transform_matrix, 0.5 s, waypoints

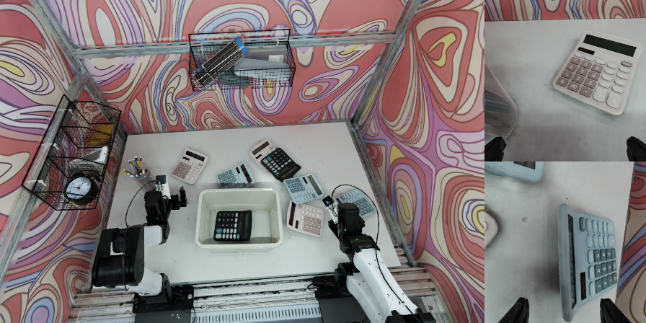R 223 -359 67, 63 -34 -70, 24 -77 59, 53. L 382 304 79, 90 0 -44, -1 -100 -2, 95. Camera -128 24 997, 56 -2 -83, -6 -100 -2
right matrix: 0.740 0.238 0.628 0.223 0.538 -0.771 -0.341 -0.359 0.404 0.590 -0.699 0.067; gripper: 0.053
left matrix: 0.435 -0.014 0.900 0.382 -0.023 -1.000 -0.004 0.304 0.900 -0.019 -0.436 0.079; gripper: 0.095

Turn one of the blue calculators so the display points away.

right matrix: 0.679 0.418 0.604 0.261 0.656 -0.715 -0.242 -0.372 0.330 0.560 -0.759 0.036; gripper: 0.054
left matrix: 0.435 -0.014 0.900 0.382 -0.023 -1.000 -0.004 0.304 0.900 -0.019 -0.435 0.079
